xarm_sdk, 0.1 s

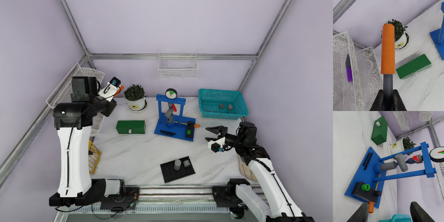R 244 -168 234, 51 79 -35, 51 5 86, 56. L 308 309 423, 78 2 -62, -36 -81 -47, 12. Camera -117 57 869, 63 -1 -77, -1 -100 0
right.set_servo_cartesian([243.7, -168.0, 233.6, 112.0, -22.4, 138.5])
right.set_gripper_position(517)
left.set_servo_cartesian([307.8, 308.9, 423.4, -142.9, -38.4, -49.2])
left.set_gripper_position(107)

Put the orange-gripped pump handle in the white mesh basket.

right.set_servo_cartesian([243.4, -168.2, 232.4, 111.8, -22.2, 138.5])
right.set_gripper_position(522)
left.set_servo_cartesian([321.6, 343.3, 430.5, -140.2, -37.8, -42.7])
left.set_gripper_position(0)
